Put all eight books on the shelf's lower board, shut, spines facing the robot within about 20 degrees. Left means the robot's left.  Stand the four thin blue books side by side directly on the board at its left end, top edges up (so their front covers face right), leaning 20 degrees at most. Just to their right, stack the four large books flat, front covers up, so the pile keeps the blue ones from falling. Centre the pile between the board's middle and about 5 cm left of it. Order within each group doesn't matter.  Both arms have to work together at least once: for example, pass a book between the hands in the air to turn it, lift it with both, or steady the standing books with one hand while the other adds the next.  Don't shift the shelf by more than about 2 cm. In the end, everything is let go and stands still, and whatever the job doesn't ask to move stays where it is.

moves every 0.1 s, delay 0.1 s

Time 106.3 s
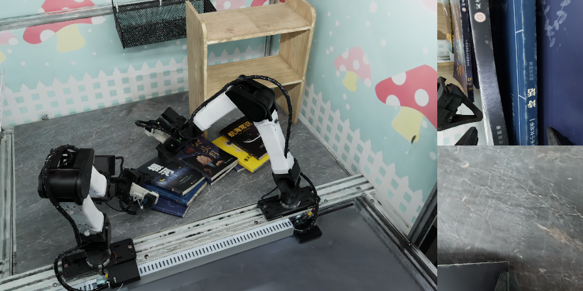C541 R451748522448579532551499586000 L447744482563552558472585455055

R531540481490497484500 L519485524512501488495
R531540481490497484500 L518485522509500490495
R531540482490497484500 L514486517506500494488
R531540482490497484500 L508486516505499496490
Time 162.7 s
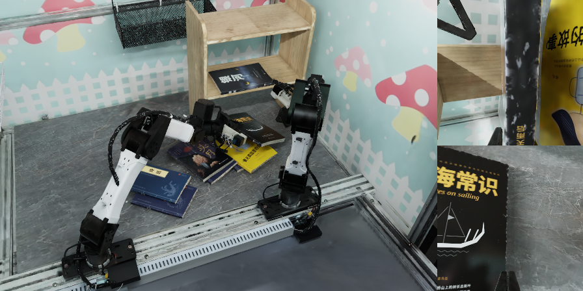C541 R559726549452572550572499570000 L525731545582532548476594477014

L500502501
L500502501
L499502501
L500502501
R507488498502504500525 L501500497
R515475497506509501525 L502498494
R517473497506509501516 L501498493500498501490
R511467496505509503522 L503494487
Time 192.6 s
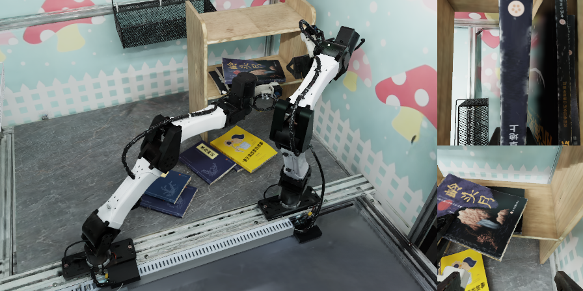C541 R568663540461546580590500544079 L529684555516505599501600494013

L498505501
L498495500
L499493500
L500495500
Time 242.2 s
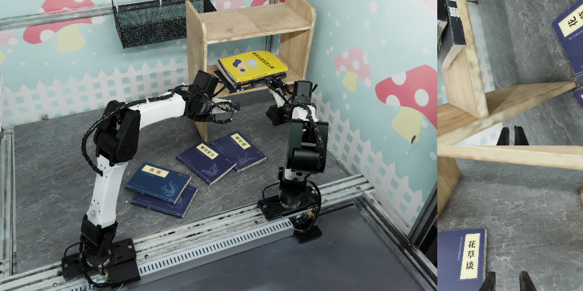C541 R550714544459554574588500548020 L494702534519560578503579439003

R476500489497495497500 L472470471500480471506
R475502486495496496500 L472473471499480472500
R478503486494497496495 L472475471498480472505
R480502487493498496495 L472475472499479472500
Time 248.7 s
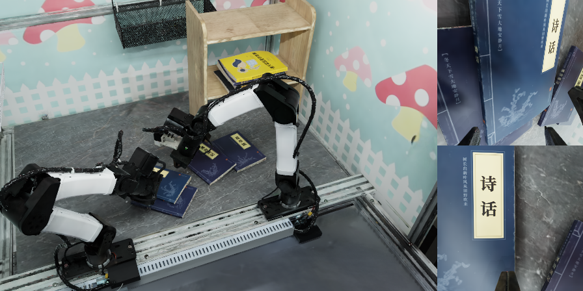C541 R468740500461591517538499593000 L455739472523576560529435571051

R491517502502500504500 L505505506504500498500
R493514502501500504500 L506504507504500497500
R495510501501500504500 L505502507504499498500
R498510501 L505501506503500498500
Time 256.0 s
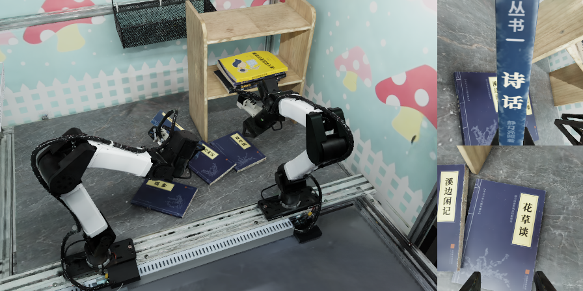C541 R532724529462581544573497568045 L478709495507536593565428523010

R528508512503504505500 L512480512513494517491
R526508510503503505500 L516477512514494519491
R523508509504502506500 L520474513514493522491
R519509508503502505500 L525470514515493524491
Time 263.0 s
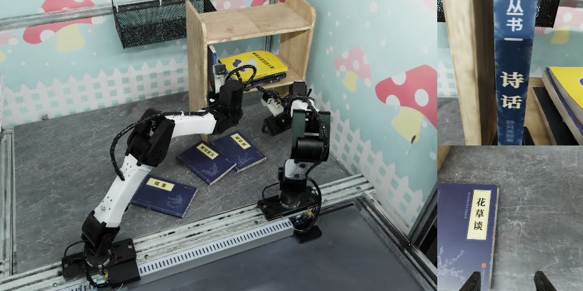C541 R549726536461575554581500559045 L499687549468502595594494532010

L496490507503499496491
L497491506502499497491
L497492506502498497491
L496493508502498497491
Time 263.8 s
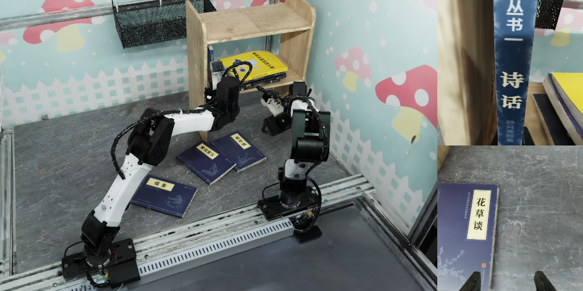C541 R549726536461575554581500559045 L497687554469501595595492531010

L498494501501498498491
L498494501501498498491
L498494501502498498491
L498494500502498498491
L497494499501498498491
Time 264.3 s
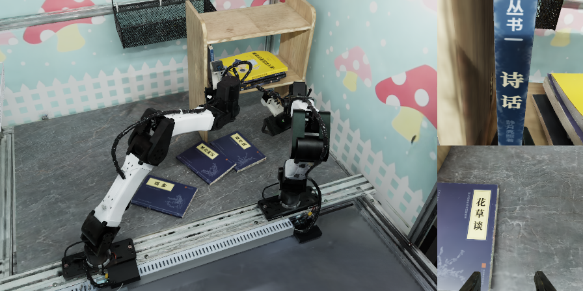C541 R549726536461575554581500559045 L497687555468501595595492532010

L497494499501498498491
L498495499
L498495499
L498496499
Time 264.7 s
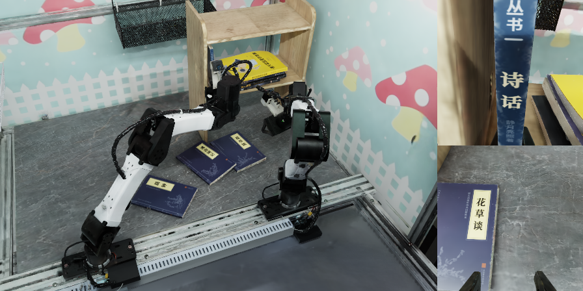C541 R549726536461575554581500559045 L497686555468501595594491532010

L498497499
L499498499
L499498499
L500498499
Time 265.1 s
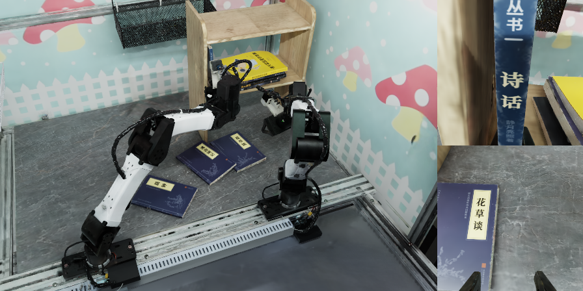C541 R549726536461575554581500559045 L497686555467501594594490533010

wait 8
L501500500501500500514
L501501500501500500505
L502501500501500500512
L503504501500500501505
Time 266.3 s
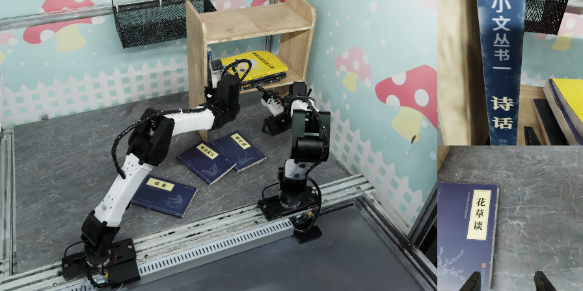C541 R549726536461575554581500559045 L497685555467500594594488533019

L504505499499500501507
L504507498
L507509488498500502500
L509508479498500502500
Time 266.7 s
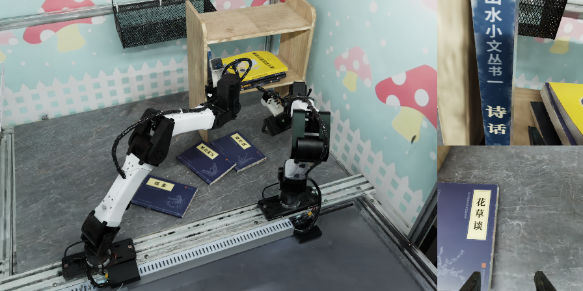C541 R549726536461575554581500559045 L497683554467500595594487532025

L511508467498499503500
L514504457498500502500
L511494461
L502492460497501493500
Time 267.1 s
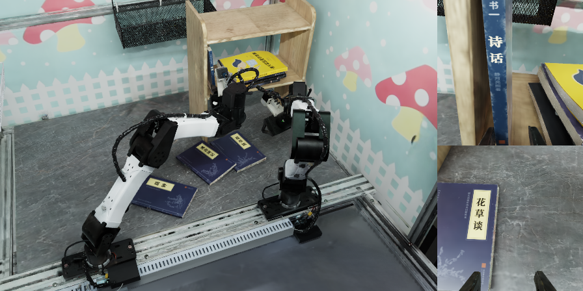C541 R549726536461575554581500559045 L502688546468501595594490532025

L494498459493502486500
L490505469492501489500
L485515469490501489505
L482530467488501491505
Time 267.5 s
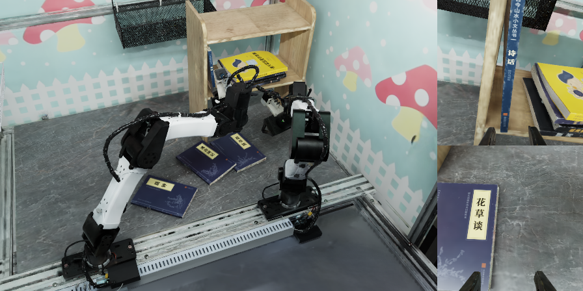C541 R549726536461575554581500559045 L503682535471507595593477530026

L481539463485502492500
R490501493500495501510 L482537460486503490500
R480503487500490502510 L480534459486503489500
R472505481500486503506 L476535459486503489500
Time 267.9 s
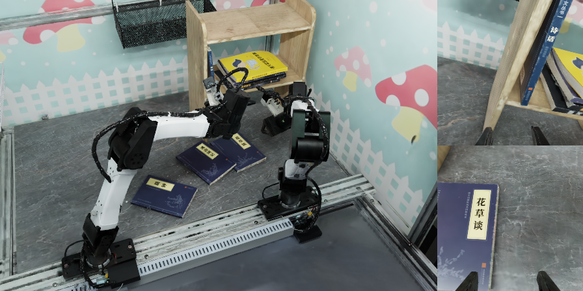C541 R548727536461575553580500560052 L498688525473519594590469532030

R468504478500483504507 L475536459485502489505
R467502477501482506507 L475538459485502489505
R466501478501482506500 L476539459484502490500
R466501477501481507507 L475540457484501490500
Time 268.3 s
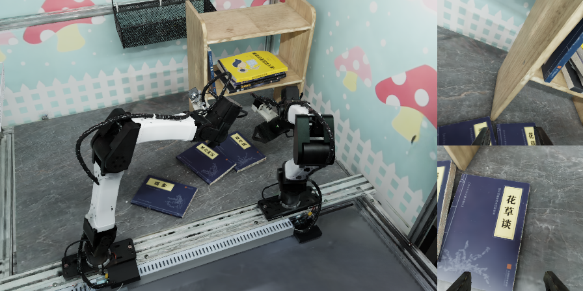C541 R540729530452574546571502571061 L491694514479532592585459534034

R466501477501481507506 L475539457484501490500
R467501478501482507500 L474539456484500490500
R467500478501481507506 L473538456483500491500
R467498479502481507506 L473538456483500491500
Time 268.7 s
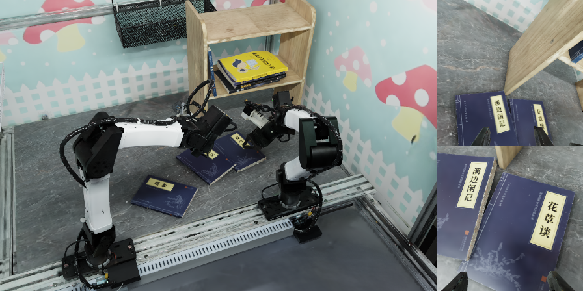C541 R530731522442573536557505582068 L484701503485544588578451538034

R468497480503482507500 L473539455483500491500
R468498480502482508507 L473539454483500492505
R469497480502482508507 L473539454482500492505
R470497481502482508500 L473539454482500492500
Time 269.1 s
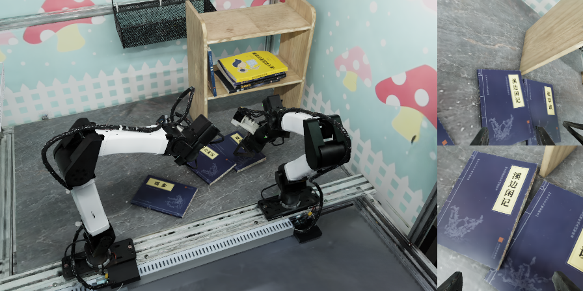C541 R521733516434571524541507591077 L478707491492556582570444544038

R469497479502482508507 L472540453482499492500
R470497478501482508507 L473541452482499492500
R470496478501482508500 L473540453482499493500
R470495478501482509506 L473541454482499493500
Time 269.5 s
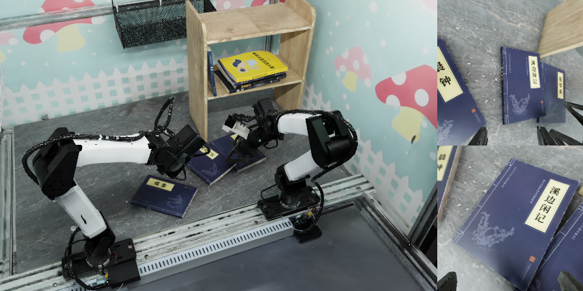C541 R513733509428568512524508597085 L472713479501566575561440552039

R469495476501482509506 L472542454481499493500
R471495478501483509500 L474541456482500494500
R468493475501481509500 L475543457480499492500
R466492473501480509500 L476545456479499491500
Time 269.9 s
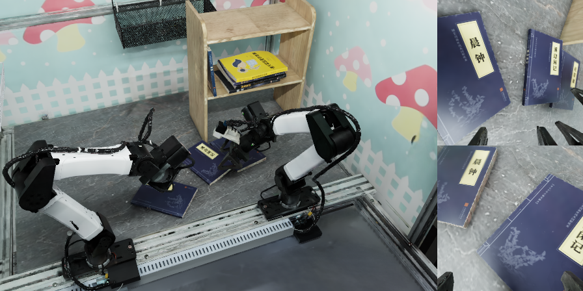C541 R504734502424564499506508600091 L466720469511574567552439560039

R472491478500484508500 L479540464482499494500
R471490478501483510500 L483541471481498493500
R467488477501481511500 L486543478480497491500
R472488481501485510500 L488539482483498494500
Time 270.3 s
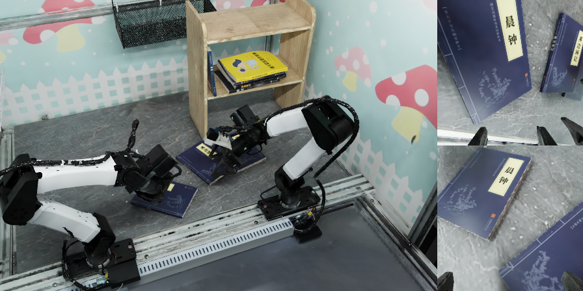C541 R496735494423562485487508599091 L462727461520580557542441568039

R471487481501483511500 L496540488488501497500
R468485482502481513500 L503541495492502500500
R468494482502476513500 L501543498494502502500
R470498483503474514500 L499540499495502502500
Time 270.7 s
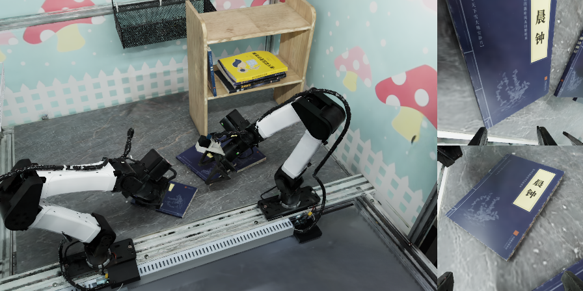C541 R489737487425559471470509595091 L462736460524583550537444574039

R478495490503481513500 L498528497496502502500
R483496493503487512500 L498517496498502501500
R486497495503492511500 L497514494497503502500
R487501496501494509500 L493515492496503504500
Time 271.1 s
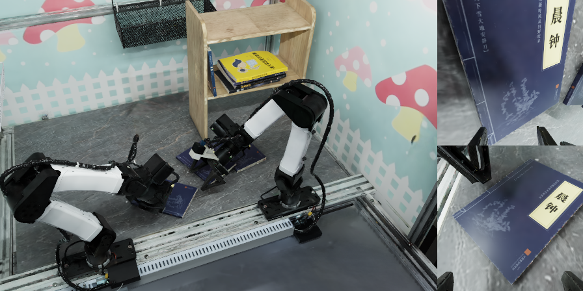C541 R485740484427555460456506590091 L463740461525583550536444575039

R490504495500495507500 L491517490495502505500
R493504494499496505500 L490518490495502505500
R495503494499496504500 L491516491496502505500
R495502494499497504500 L494510493497501504500
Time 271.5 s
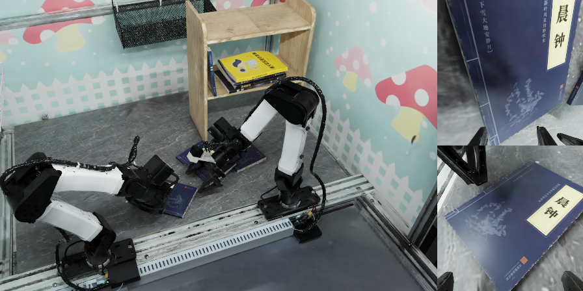C541 R482743484426554460454503589091 L462742460525584548538446575039

R496504494498497504500 L497505496
R497505493498498503500 L498502498
R497504495498498502500 L498502498
R497500495498498502500 L498501498
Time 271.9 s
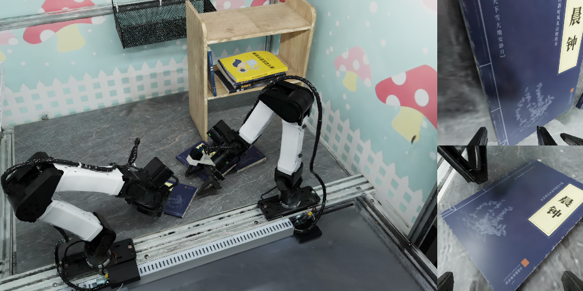C541 R481746483426553459453501588091 L461744460523585547539448576039

R497498497498498502500
R498497497498499502500
R498498496498499502500
R498498496498498502500
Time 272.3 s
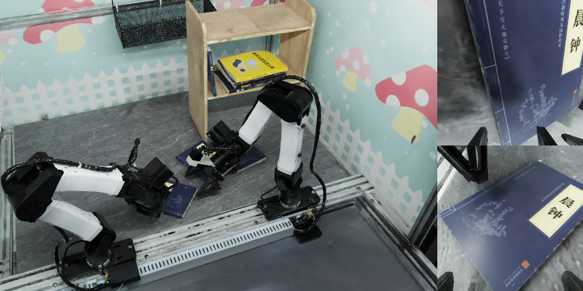C541 R481746483425553459453501588091 L461744459522586546540449576039

R499498496497498501500
R500499496497499501500
R500498497
R500498498
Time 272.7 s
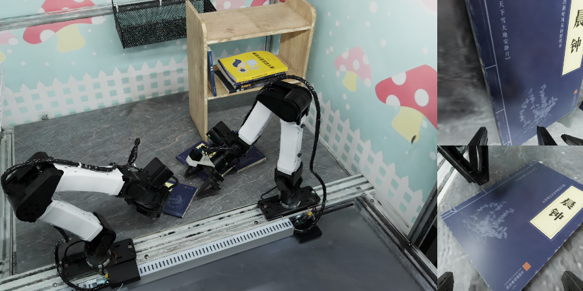C541 R481746483425552458452501588091 L461744459522586546540449576039

R500499498
hold
hold
hold
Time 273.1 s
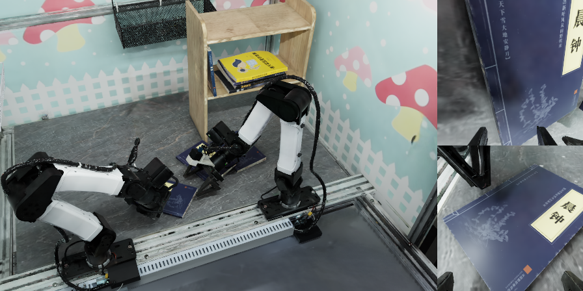C541 R480745482425550457452502588091 L461744459522586546540449576039

R501503498 L502502500
R501505496500499499500 L503504499
R501507495 L503506499
R500507497 L502509500
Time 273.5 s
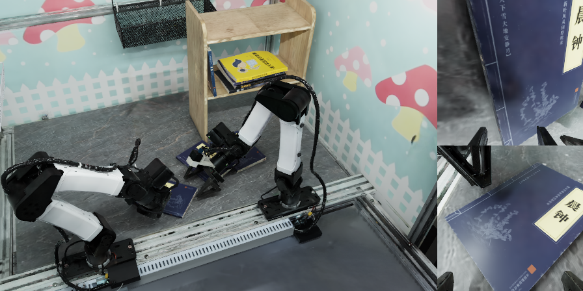C541 R481746481425551457451503587091 L461745458523586546540449576039

R499507499 L501510502
R499507500 L501509503
R498505501 L502509504
R498504502 L502508504
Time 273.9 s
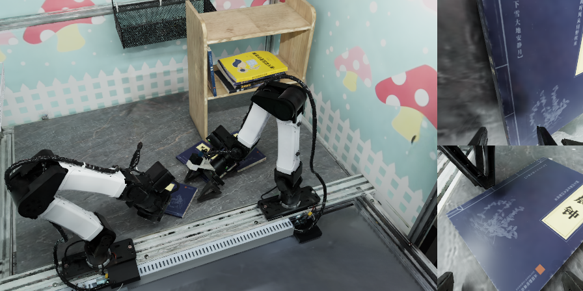C541 R481749480426551455450504587091 L461748458522587545540450577039

R498502502 L502509504
R498502502 L502508505
R499501502 L502509505
R499501502 L500511503
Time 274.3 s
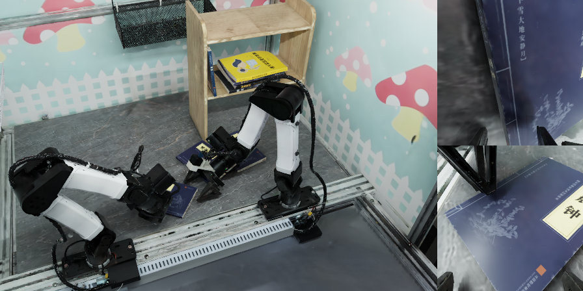C541 R481749480426550456450503587091 L462750459523586546540449576039

R499501502 L498514500
R500500500500500500500 L500500500500500500500
L500500500500500500500
hold
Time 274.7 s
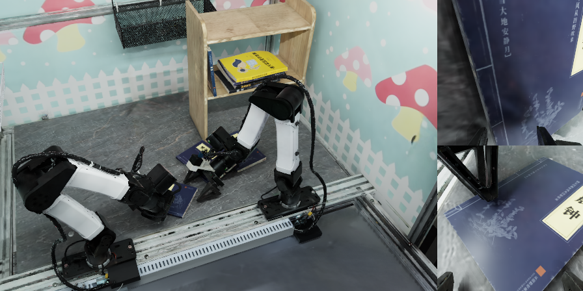C541 R481749480426550456450503587091 L464749460525584549538445575039

hold
hold
R499504497 L498502503498500502500
R498508494502501500500 L496503507496500503500
R497508492 L498502511497500503500
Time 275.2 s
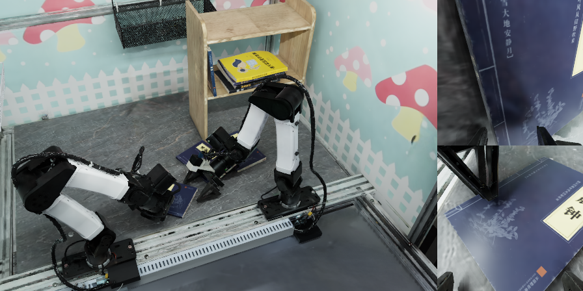C541 R481750479426550455450503587091 L464749461525584548538446575039

R495504493 L501502512497501503500
R494503495500505498500 L498499519500504502500
R493502497499508497500 L495495526501507501500
R491502499498513497500 L489494533503511500500
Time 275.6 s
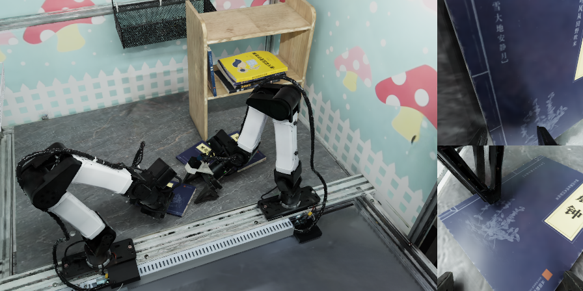C541 R479751479423551461455499589091 L463750462523587544539451578039

R500500500500500500500 L500500500500500500500
R500500500500500500500 L500500500500500500500
R501500497 L507500495
L504500498
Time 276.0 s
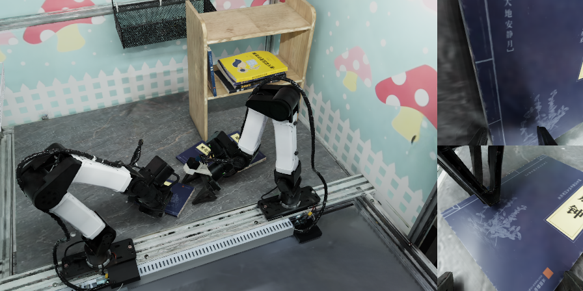C541 R478751479422551464458499591091 L462750462523588541540453579039

L503500499
hold
hold
hold
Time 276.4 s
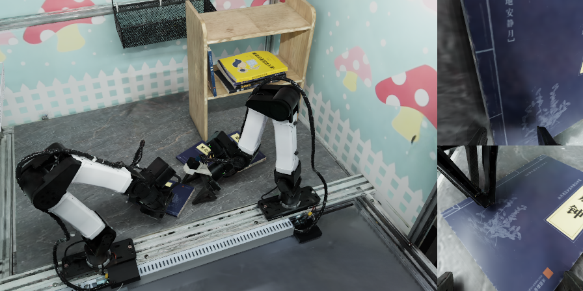C541 R478751479422551464458499591091 L463750462524588541540453578039

R500501501499499500500 L496498503503500500500
R499501501498499501500 L491496503505500500500
R499501500497498502500 L489497504505501500500
R498501500497498503500 L489499505506502500500
